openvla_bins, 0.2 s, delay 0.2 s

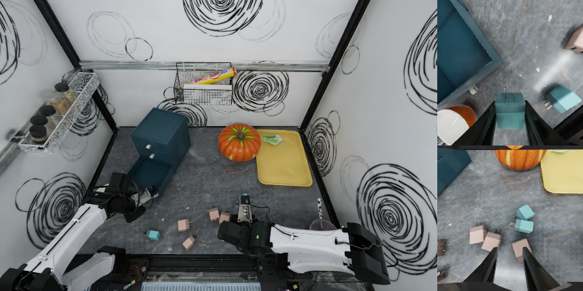R 83 279 794, -8 -10 99, 100 4 9, 41. L -316 254 819, 15 37 92, 58 72 -38, 41. Camera 887, 1 -64 -77

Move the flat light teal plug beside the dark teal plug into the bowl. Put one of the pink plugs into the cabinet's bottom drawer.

136 128 126 127 120 116 166 128 128 128 128 128 128 0
